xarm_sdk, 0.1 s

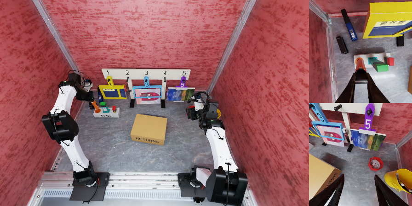R 356 -299 236, 80 21 -57, 26 -97 0, 64. L 474 391 187, 41 -5 -91, -8 -100 2, 25. Camera -125 -63 881, 63 0 -77, 1 -100 0
right.set_servo_cartesian([355.8, -298.6, 235.9, 179.7, -55.5, 15.1])
right.set_gripper_position(571)
left.set_servo_cartesian([473.9, 391.5, 186.6, 178.7, -24.1, -3.8])
left.set_gripper_position(224)

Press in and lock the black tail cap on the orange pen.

right.set_servo_cartesian([355.9, -298.7, 235.8, 179.6, -55.5, 15.1])
right.set_gripper_position(584)
left.set_servo_cartesian([470.2, 390.5, 182.7, 178.2, -23.1, -3.6])
left.set_gripper_position(0)
